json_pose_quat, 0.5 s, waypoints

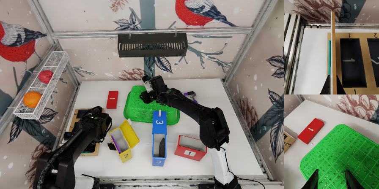R 485 52 155, 54 53 -65, 58 -80 -18, 42. L 193 372 117, -1 66 -75, 100 2 0, 5. Camera -109 48 894, 63 2 -78, 0 -100 -3
{"right": {"position": [0.485, 0.052, 0.155], "rotation": [0.203, -0.875, -0.246, -0.364], "gripper": 0.042}, "left": {"position": [0.193, 0.372, 0.117], "rotation": [0.250, -0.656, -0.667, -0.249], "gripper": 0.005}}

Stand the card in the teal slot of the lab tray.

{"left": {"position": [0.191, 0.373, 0.107], "rotation": [0.254, -0.656, -0.666, -0.246], "gripper": 0.000}}
